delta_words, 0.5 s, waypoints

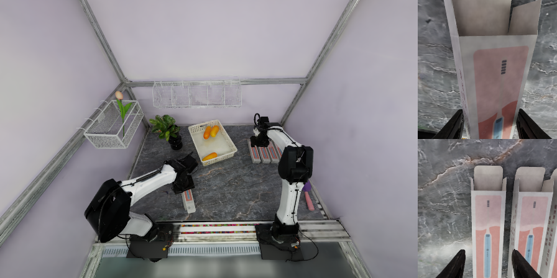R 321 716 532, 1 97 25, 100 -1 1, 56. L -135 736 244, 1 100 -1, 95 -1 33, 56. Camera 791, 0 77 64, 100 0 0

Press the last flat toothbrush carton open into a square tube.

R away 1 tipaway 1 close 1 L right 1 tipaway 0 close 1
